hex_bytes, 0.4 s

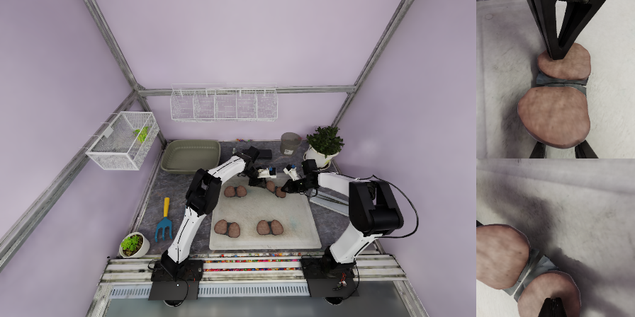R 241 756 402, -58 79 18, 80 53 27, 0. L 137 736 423, 64 75 -16, -18 -6 -98, 23. Camera 795, 0 77 63, 100 1 0

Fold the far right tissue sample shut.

8157FC7457FD815805FFF9DB7E694681080B81AC22
